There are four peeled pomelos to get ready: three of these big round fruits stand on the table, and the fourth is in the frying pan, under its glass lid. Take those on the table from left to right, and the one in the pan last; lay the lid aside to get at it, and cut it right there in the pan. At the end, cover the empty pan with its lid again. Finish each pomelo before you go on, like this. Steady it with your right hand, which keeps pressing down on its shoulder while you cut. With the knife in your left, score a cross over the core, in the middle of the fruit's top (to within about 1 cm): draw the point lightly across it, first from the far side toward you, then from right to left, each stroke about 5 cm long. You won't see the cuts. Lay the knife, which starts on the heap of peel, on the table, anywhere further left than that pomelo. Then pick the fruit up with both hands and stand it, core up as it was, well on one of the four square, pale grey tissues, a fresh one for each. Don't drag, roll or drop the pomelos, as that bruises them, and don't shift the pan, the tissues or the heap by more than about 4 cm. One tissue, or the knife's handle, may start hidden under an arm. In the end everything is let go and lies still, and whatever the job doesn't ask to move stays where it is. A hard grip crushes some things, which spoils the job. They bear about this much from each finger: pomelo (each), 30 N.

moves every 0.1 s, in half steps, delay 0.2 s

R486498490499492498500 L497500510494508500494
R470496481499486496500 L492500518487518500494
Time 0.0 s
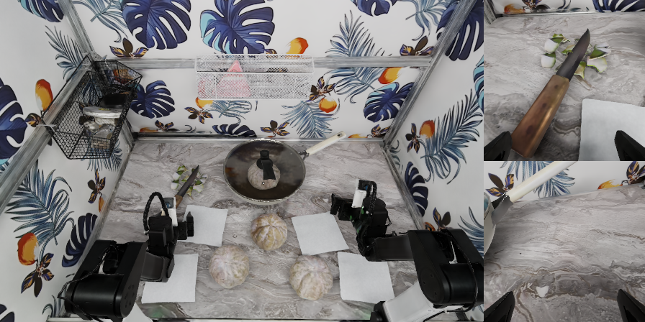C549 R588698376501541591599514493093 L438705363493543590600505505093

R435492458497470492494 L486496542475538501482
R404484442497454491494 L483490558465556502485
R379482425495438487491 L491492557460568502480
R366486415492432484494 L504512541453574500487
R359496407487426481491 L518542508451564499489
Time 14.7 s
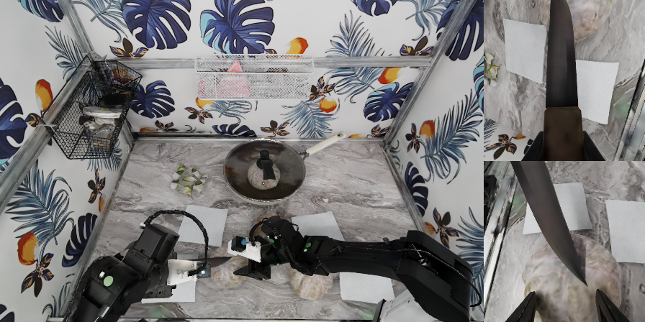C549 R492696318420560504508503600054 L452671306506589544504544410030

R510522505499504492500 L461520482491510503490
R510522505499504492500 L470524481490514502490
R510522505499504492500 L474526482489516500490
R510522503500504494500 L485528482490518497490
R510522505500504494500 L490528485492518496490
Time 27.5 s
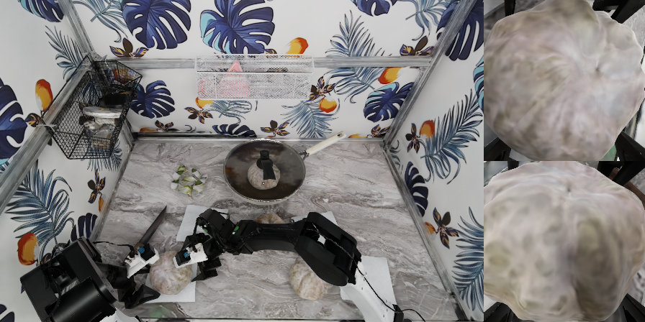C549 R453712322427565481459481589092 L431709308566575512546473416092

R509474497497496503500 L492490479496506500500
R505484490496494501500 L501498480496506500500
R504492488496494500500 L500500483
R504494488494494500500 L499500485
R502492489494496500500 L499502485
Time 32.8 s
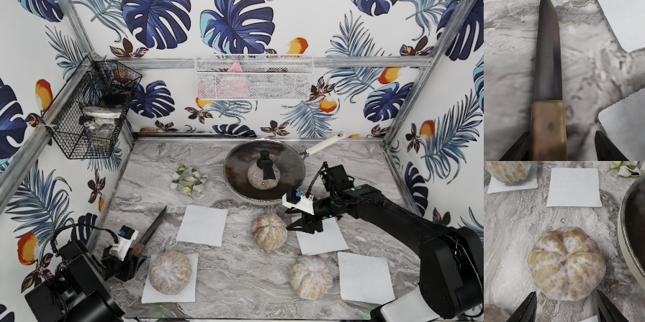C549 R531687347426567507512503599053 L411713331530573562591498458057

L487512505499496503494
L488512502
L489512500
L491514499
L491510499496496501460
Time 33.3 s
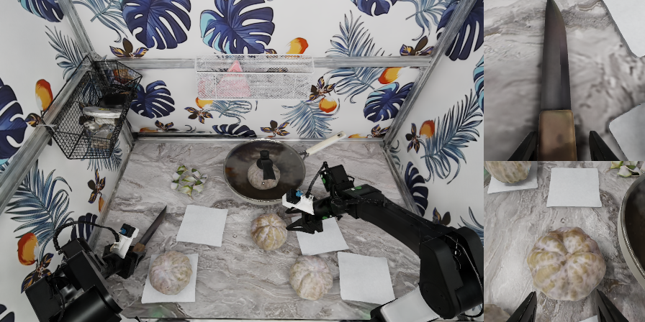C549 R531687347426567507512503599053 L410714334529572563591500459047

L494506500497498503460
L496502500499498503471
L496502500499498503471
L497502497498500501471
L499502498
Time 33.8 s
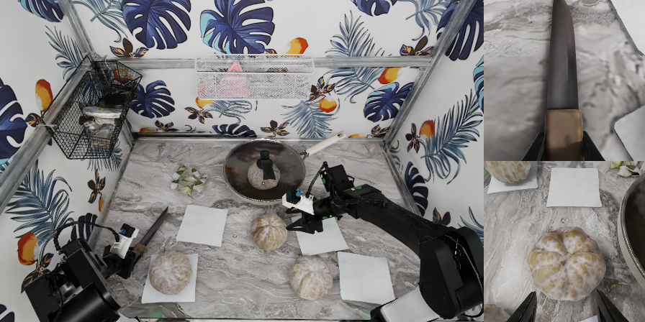C549 R531687347426567507512503599053 L410715334528573563592500460030

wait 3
L502486495
L505470492
L518438491499504503490
L531410493500508506490
R491510499 L563386502502522516490
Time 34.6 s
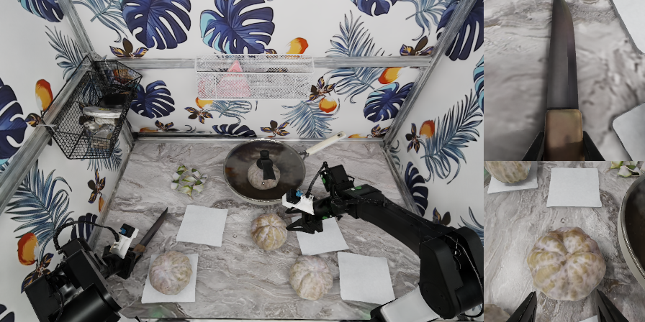C549 R531687347426567507512503599053 L410715333528574561592498461030

R480522499 L596382507498536524490
R471538498 L625390503491544529490
R463550499 L632396498486544531490
R471546502 L626400494482542532490
R482538509503506497500 L619402494481538535490
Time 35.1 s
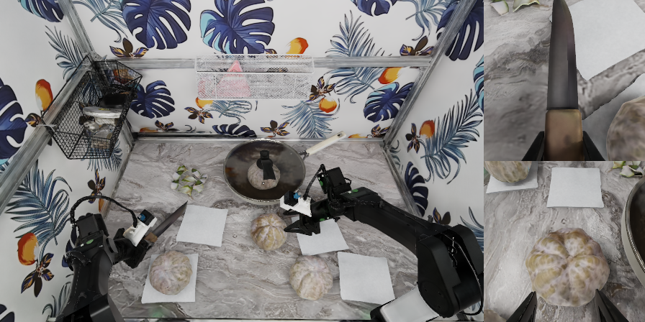C549 R529690346425566506511504599053 L426695335528580554579512440030

R494530513506506498500 L613402494482536539490
R498526511505506496500 L611406493482536539490
R500526506503504497500 L606410493483536540490
R503528503502504495500 L604410493483534540490
R505528502502504495500 L597416492485532540490
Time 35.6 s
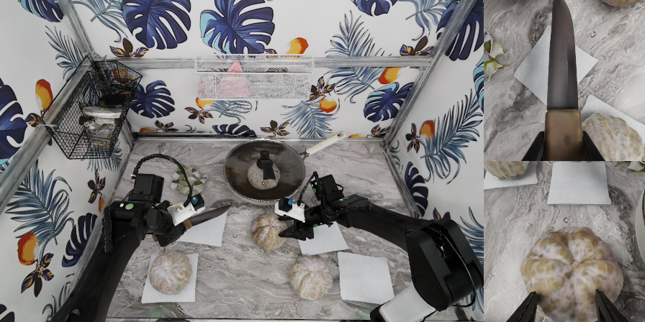C549 R526695346425565506512504599053 L453676337524589538551522417030

R507528506504504492500 L588424491486530537490
R509526507503506490500 L564464489487520528490
R509526507502506489500 L547498489491510521490
R509526507502506489500 L526522488492502514490
R510526509502506489500 L519524499498498505490
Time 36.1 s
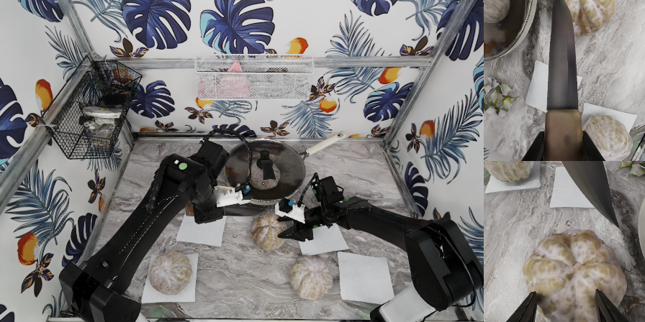C549 R525695345422563505510504599053 L479661339510596525518523404030

R509526507502506489500 L514508503
R509526507502506489500 L510502505505496496490
R509526507502506489500 L510496505505496496490
R509526507502506489500 L510496503504498494490
R509526507502506489500 L510496503504498494490
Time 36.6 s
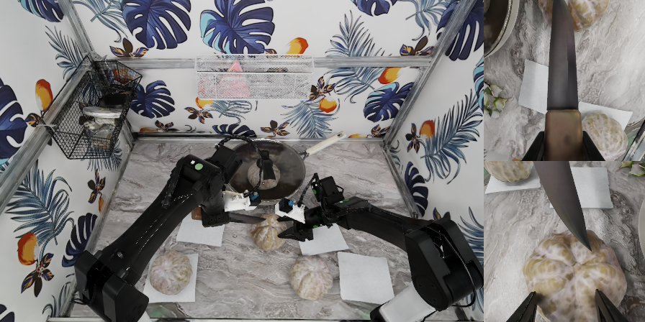C549 R525695345422563505511505599053 L481665338505598521516520403030

R509526507502506489500 L510496503504498494490
R509526507502504489500 L507494502
R509526507502504489500 L504492500
R509526507502506489500 L502492499
R509526507502506489500 L501494497
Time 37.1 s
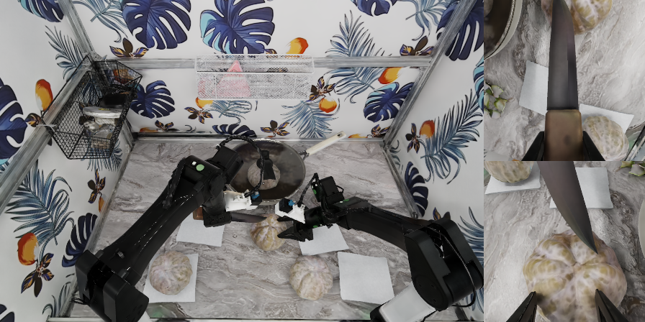C549 R525695345422563505511505599053 L482665339505597522517521404030

R509526507502506489500 L501494497
R509526507502504489500 L499492496
R509526507502504489500 L499492498
R509526507502506489500 L499494498
R509526507502506489500
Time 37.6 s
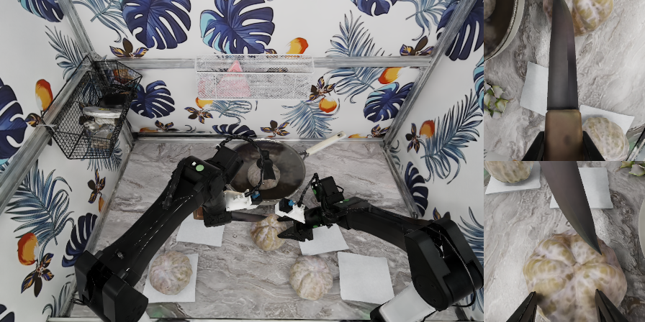C549 R525695345422563505511505599053 L482665339506597523518522404030

R509526507502506489500
R509526507502506489500
R509526507502504489500 L499506498
R509526507504504488500 L497512499
R509526507502506489500 L496520500
R510526509502506489500 L494524502
R510526509502506489500 L495526504
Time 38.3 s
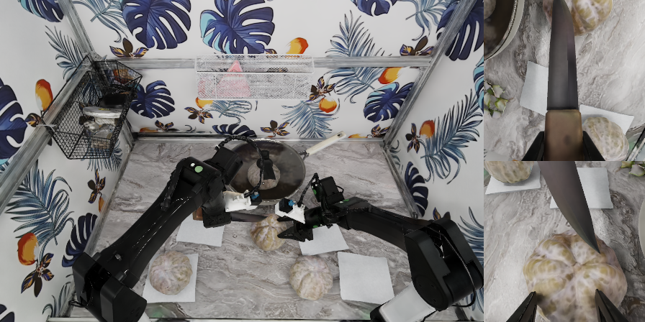C549 R525695345422563505511505599053 L481665338506597523518522404030

R509526507504504488500 L498524505
R509526507504504488500 L498522505
R509526507502506489500 L493522505
R510526509502506489500 L493520505
R510526509502506489500 L493516505
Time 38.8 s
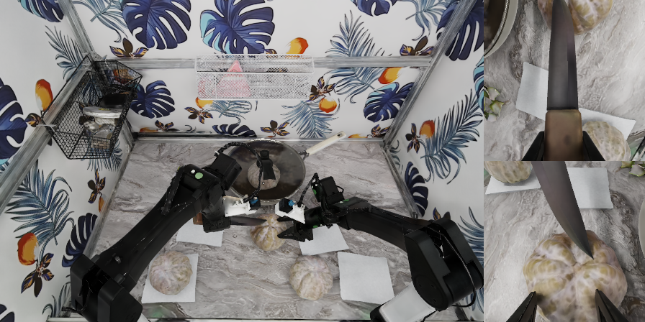C549 R525695345422563505511505599053 L481669338507597524518522404030

R509526507502506489500 L492510495
R509526507502506489500 L491504486
R509526507504504488500 L488502474495502504490
R510526509504504488500 L489500466496502506490
R510526509502506489500 L489502459496502506490
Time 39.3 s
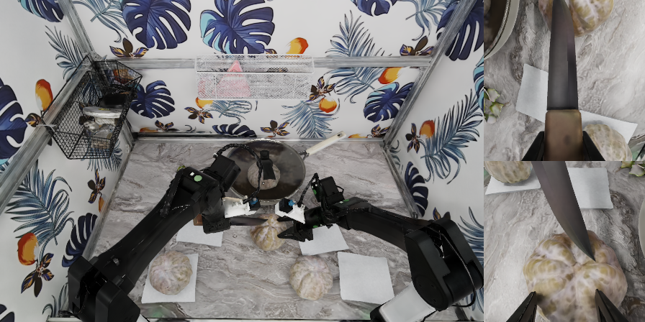C549 R525695345422562505511505599053 L481670338508597525518523404030

R510526509502506489500 L492506454
R509526507502506489500 L490512457
R510526509504506488500 L490518457498498505490
R510526509504506488500 L491524463496498506490
R510526509504504488500 L490526467494498507490
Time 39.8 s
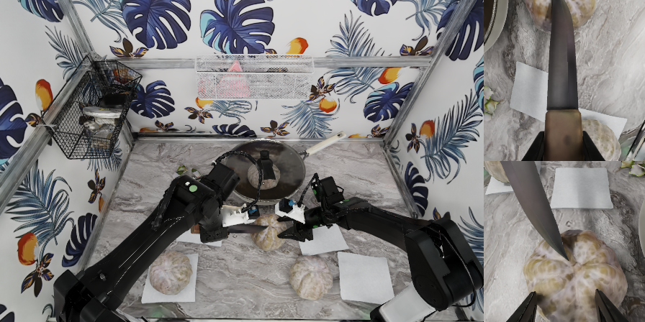C549 R525695345422562505511505599053 L481669331509596525517523404030

R510526509504506488500 L491508476494498507490
R510526509504506488500 L490492480492500507490
R510526509504506488500 L496474489493502509490
R510526509504506488500 L503460497492502507490
R510526509504506488500 L522474520494502507490
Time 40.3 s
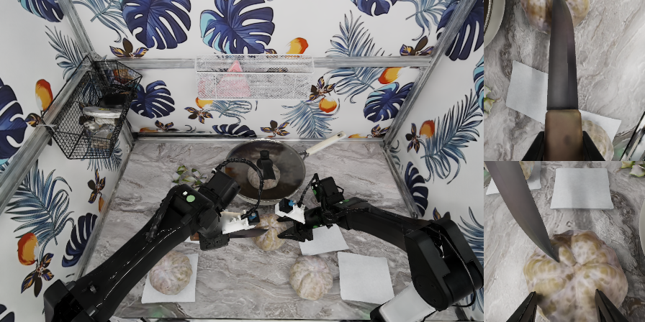C549 R525695345422562505510505599053 L481668327509596526519524405030

R510526509504506488500 L535496532492500507490
R510526509503506486500 L535516532493500509490
R510526509503506486500 L533518531494500507490
R510526509503506486500 L518510519498498505490
R510526509503506486500 L509504514
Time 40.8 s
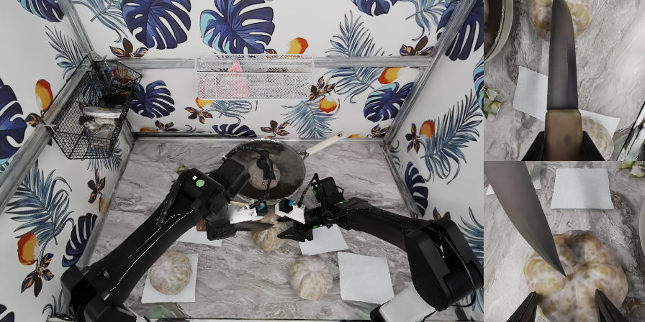C549 R525695345422562505510505599053 L486664331508597524517523404030

R510526509503506486500 L505504509
R510526509503506486500 L503506508
R510526509503506486500 L503506508
R510526509503506486500 L502508506
R510526509503506486500 L500506504
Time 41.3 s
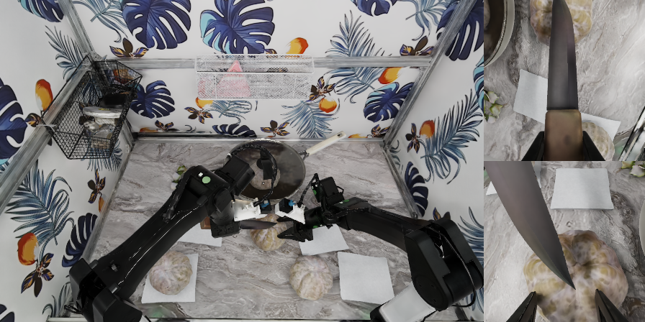C549 R525695345422562505510505599053 L488664332508597524518522404030

R510526509503506486500
R510526509503506486500
R510526509503506486500
R510526509503506486500
R510526509503506486500
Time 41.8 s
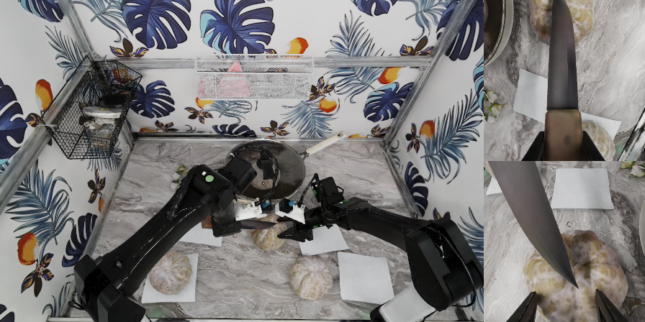C549 R525695345422562505510505599053 L488664333506597523518522404030

R510526509503506486500
R510526509503506486500 L500506500
R510526509503506486500 L501512502
R510526509503506486500 L501520502
R510526509503506486500 L501528502
R510526509503506486500 L499532503
R510526509503506486500 L500530504
R510526509503506486500 L500524506
R510526509503506486500 L499522503
R510526509503506486500 L497518499
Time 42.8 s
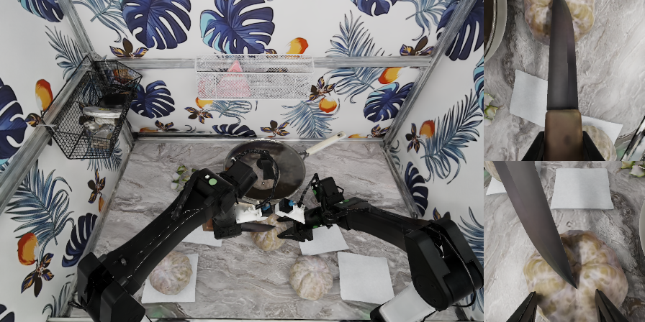C549 R525695345422562505510505599052 L488669333506597523518521404030

R512526508501506487500 L497516497
R512526508501506487500 L487508499
R512526508501506487500 L478504498
R511526507501506487500 L466502495
R512526508501506487500 L456498495
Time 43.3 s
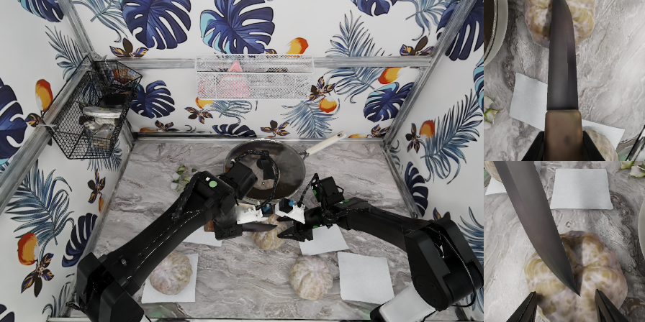C549 R525695345422562505511504599052 L489670333507597524518522404030

R512526508501506487500 L445498495
R512526508501506487500 L442500492
R512526508501506487500 L447506490
R512526508501506487500 L450510486499506503490
R512526508501506487500 L457514488498506501490
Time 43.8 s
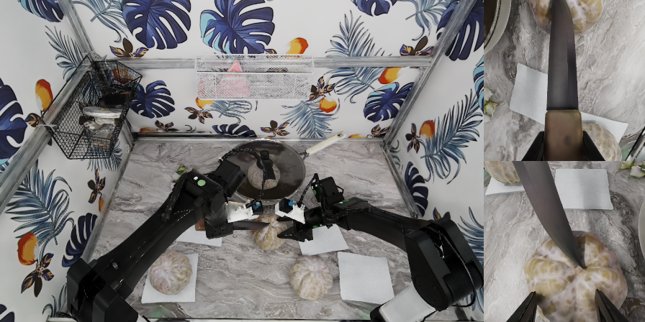C549 R525695345422562505510504599052 L482670334507597524520522405030

R512526508501506487500 L460518489499506503490
R512526508501506487500 L464498488497504503490
R512526508501506487500 L465478487498504505490
R512526508501506487500 L457456486499500503490
R512526508501506487500 L451440488501496497490
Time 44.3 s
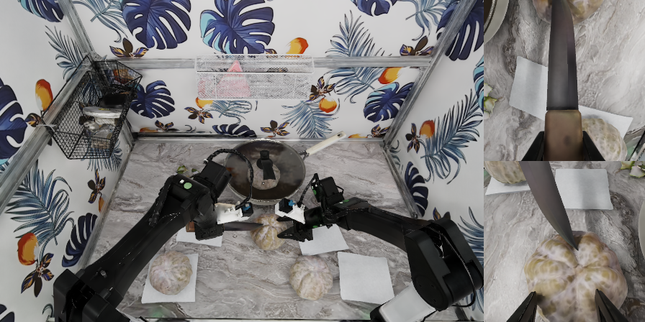C549 R525695345422562505510504599052 L477671334508597524519522404030

R512526508501506487500 L428472495505482485490
R512526508501506487500 L406510494510472475490
R509518507501506487500 L388554497513462465490
R508510504501506487500 L388574507518458457490
R507500502501506487500 L395580526526458450490
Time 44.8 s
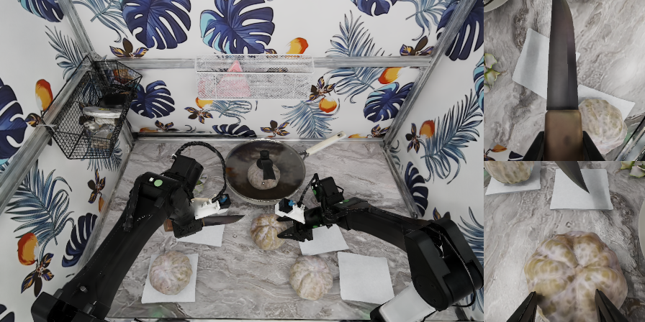C549 R525695345422562505510504599052 L460668333508596526535522409030

R504490500501506487500 L399576539534458447490
R502476499502506489500 L402572547539460449490
R500464496501504491500 L402568551543462450490
R498454494500504496500 L400564554545462454490
R495446493 L397566555543462454490
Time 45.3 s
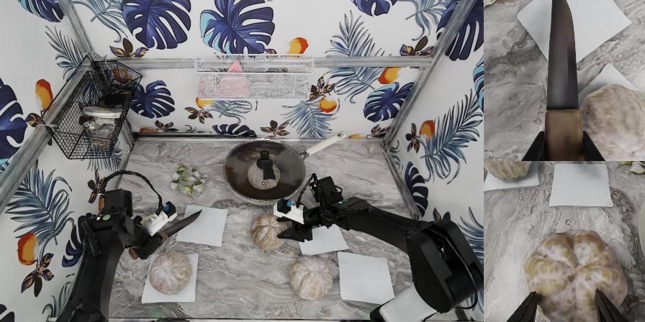C549 R525695345425566507512503599052 L431688332518591537575512435030

R491434493 L419562551542472463490
R487430494503500508500 L436558547538478471490
R487438494503498508500 L471540538534492483490
R490448495503498508500 L491528533528500490490
R492454495503498508500 L503506525524504495490
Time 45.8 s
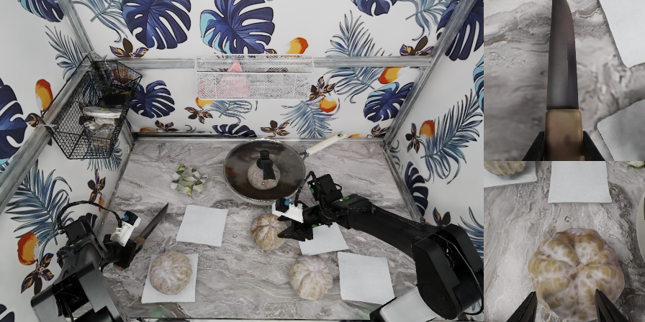C549 R525693344429570508514503599052 L411707336524581554592499461030

R492456496503498509500 L507496519519504495490
R490454497503498509500 L510490511515504494490
R490454497503498509500 L513492506512504493490
R490458497503498509500 L514494503510504492490
R492472496501498508500 L515496501510504492490
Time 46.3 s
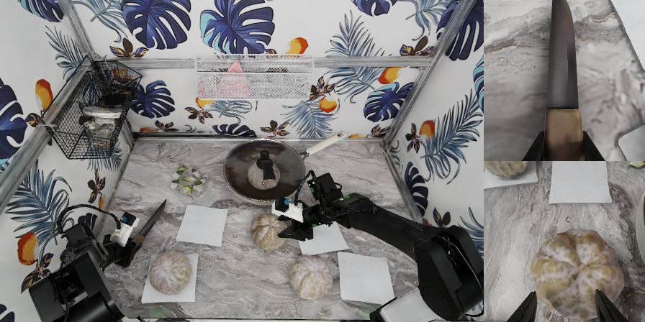C549 R525692344429570508514503599052 L409710339523577560592502462030

R493488494498498505500 L513496501508504493490
R496498495 L509494501507502495490
R497500497 L503494503
L501496502
hold
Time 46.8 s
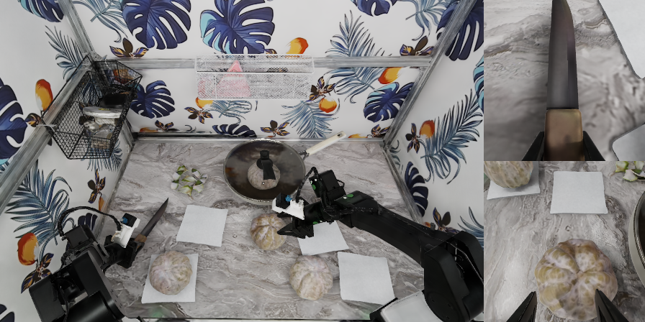C549 R524687344427568509514502599052 L411710339526574562592500461030

hold
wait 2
L499508498
L499516498
L497526499
L498532501
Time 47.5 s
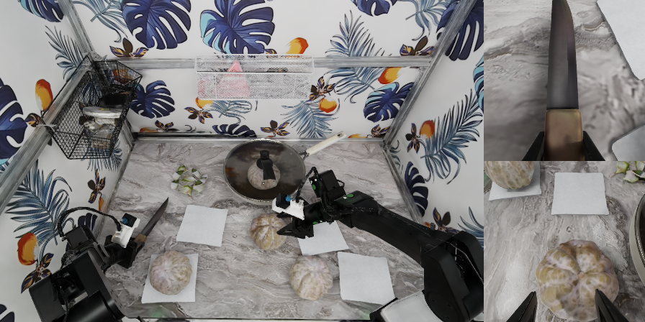C549 R524686343426567508514503599052 L411709339527573563592500460030

L496536501
L498536501
L497524503
L497516503
L497510503498500501527
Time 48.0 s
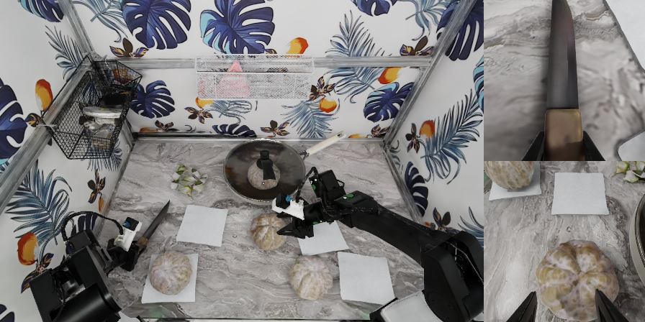C549 R524686343426567508514503599052 L411714339527573563592501460030

L498510501497500499527
L499512498497500499524
L501512497
L501512497
L501508497
